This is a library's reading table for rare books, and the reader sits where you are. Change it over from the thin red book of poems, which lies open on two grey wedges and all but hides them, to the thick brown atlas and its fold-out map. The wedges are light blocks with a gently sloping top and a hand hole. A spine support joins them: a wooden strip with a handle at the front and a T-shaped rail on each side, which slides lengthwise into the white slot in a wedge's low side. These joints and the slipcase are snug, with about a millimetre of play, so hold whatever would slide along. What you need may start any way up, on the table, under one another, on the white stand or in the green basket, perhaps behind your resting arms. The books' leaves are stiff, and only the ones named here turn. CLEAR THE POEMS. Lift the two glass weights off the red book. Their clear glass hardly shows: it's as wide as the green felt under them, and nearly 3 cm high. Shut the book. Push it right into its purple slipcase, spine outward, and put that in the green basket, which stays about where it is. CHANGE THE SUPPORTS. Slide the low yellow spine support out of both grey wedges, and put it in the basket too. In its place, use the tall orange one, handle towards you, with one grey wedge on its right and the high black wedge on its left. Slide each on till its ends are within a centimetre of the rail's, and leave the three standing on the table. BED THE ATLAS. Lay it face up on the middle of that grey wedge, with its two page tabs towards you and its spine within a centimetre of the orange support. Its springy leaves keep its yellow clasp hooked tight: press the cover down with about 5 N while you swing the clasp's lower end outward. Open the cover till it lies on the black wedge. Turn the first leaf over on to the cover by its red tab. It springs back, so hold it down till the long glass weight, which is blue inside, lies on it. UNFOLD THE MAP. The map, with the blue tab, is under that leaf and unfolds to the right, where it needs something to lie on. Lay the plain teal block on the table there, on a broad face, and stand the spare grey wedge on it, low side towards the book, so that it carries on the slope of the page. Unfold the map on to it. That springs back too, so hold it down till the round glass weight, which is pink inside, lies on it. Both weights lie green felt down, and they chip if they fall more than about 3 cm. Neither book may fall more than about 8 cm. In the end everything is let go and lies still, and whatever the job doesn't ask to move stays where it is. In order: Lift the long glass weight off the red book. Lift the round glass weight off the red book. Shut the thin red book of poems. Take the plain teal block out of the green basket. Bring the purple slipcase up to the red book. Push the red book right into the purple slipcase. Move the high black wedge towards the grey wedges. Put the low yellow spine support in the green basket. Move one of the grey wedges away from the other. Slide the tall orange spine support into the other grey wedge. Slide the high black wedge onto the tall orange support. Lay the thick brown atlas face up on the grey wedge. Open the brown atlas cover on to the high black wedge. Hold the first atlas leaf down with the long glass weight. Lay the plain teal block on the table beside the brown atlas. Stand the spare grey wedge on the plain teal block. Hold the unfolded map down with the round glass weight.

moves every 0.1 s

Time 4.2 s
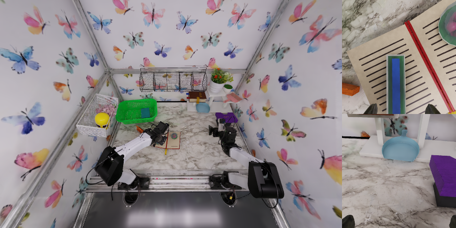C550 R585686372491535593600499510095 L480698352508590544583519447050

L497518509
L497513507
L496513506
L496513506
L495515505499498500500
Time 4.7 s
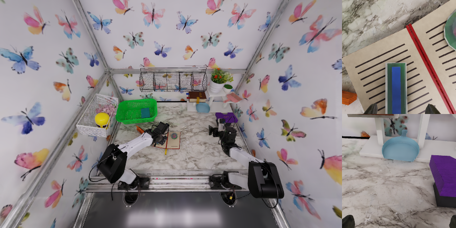C550 R585686372491535593600499510095 L481701355508589545583519447050

L495516504
L495515504
L494514502499499501500
L493513501498499502500
L493511500
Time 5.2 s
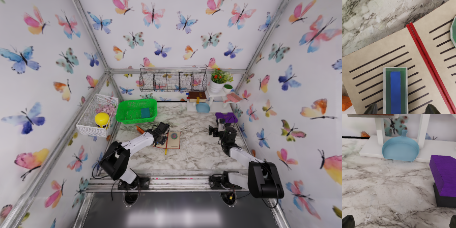C550 R585686372491535593600499510095 L481704356507590543583519447050

L493509500
L494506500500498500493
L494506500500498500493
L495505500
L497503500
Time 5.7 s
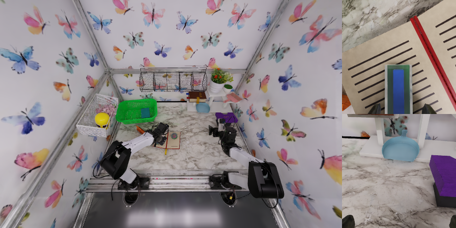C550 R585686372491535593600499510095 L479706356506590543583519448043

hold
hold
L499500500500500500492
L499500500500500500492
hold
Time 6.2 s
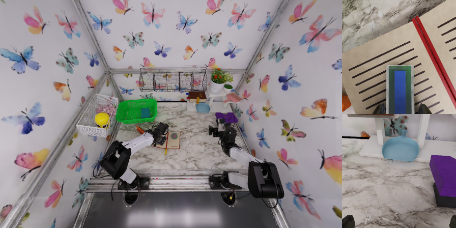C550 R585686372491535593600499510095 L479706356506590543583519448036

hold
hold
hold
L500500499500500500464
L500500500500500500464
L500499499500500500477
